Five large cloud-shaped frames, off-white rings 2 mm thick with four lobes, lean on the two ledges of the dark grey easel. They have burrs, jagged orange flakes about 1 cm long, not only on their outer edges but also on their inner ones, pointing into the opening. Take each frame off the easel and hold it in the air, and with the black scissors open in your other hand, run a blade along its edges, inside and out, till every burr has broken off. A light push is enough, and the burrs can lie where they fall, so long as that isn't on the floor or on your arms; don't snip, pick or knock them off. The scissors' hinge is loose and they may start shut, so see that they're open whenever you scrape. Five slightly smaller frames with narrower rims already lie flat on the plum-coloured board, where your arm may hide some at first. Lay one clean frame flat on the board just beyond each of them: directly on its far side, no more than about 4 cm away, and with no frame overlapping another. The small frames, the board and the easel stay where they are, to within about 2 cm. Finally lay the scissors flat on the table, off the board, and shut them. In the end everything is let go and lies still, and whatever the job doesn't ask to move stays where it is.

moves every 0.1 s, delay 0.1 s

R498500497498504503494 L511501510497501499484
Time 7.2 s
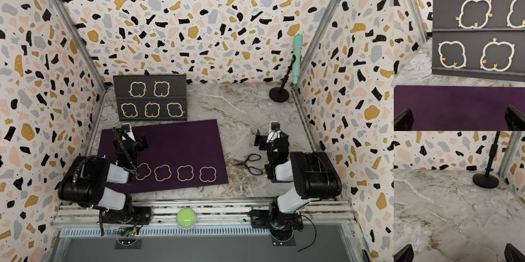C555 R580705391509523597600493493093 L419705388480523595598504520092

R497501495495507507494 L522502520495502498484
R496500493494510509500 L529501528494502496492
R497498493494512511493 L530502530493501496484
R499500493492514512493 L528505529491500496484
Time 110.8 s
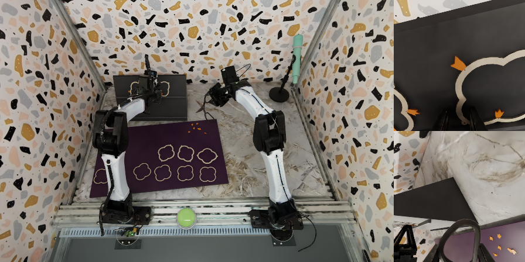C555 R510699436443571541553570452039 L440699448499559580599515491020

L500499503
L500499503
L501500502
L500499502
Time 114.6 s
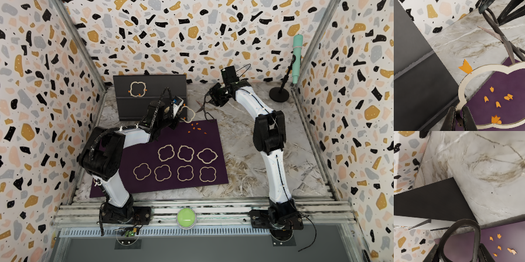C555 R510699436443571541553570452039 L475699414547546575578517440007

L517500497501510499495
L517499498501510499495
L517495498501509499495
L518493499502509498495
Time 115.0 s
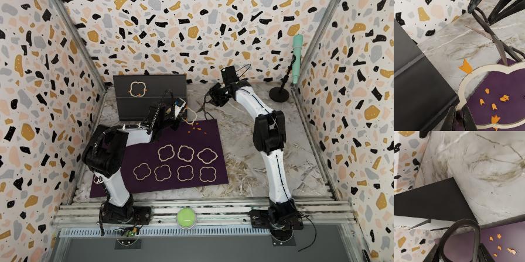C555 R510699436443571541553570452039 L478702414551545573575517436007

L516490500502508498495
L513490499501507498495
L511490498501506499495
L510489498501505499495
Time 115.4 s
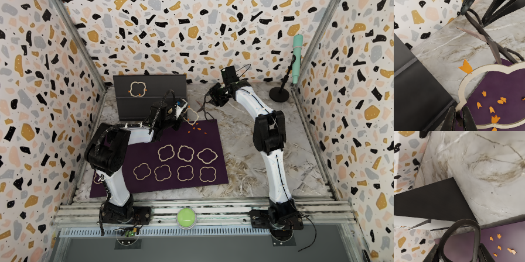C555 R510699436443571541553570452039 L480703415554544571573518433007

L509490497500504499495
L508490498500504499495
L507493497500504499495
L504497496
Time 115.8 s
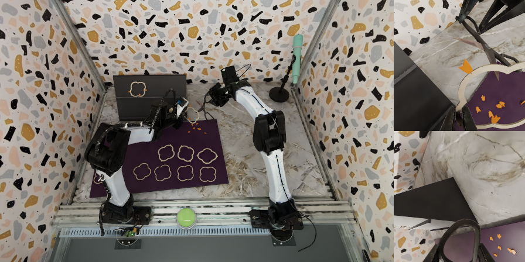C555 R510699436443571541553570452039 L482700415557542571571518432007

L501500496
L500500497
L500498498
L500497499
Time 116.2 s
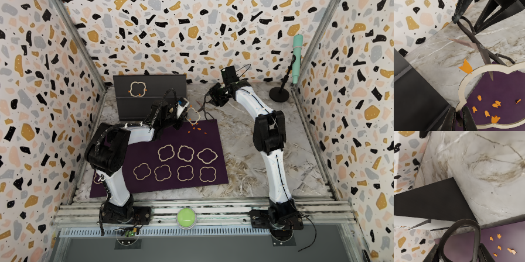C555 R510699436443571541553570452039 L482701414558544569569517430007

L500496500
L499495500
L499495501
L499496501
L499498501
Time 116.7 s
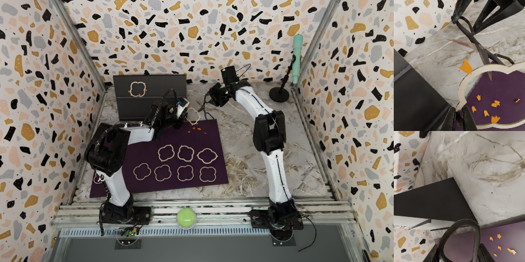C555 R510699436443571541553570452039 L482700414558544568569517430007

hold
hold
R502501502496507502490 L492507501497495503495
R505502503492514504490 L484515502495491507495
R504502502490515506490 L482520501493490508495
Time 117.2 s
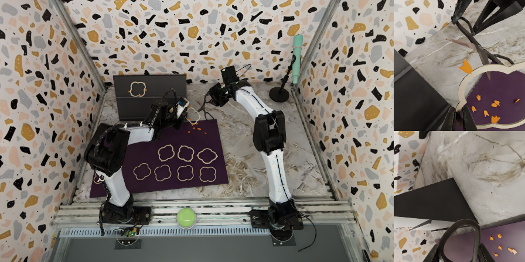C555 R510699436443571541551570450039 L482701414558544569570517430007

R502501501490513506490 L483521499492491508495
R494496496491506509490 L490520493491496505495
R488493491492500511490 L497519489490500503495
R481489485493493514490 L507502493497505498495
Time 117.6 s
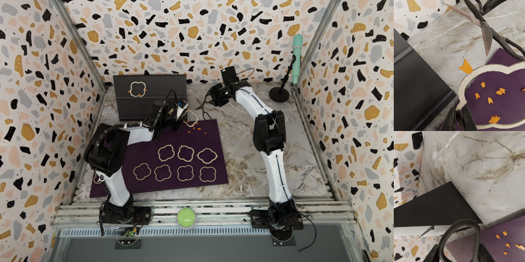C555 R510700436443572541541568439039 L479706413551552568572517433007

R477486481493489516490 L515485499504508493495
R483489486495491512490 L518481499506509491495
R490492491496496507490 L518479499507510491495
R495495495497499504490 L515483498505509492495
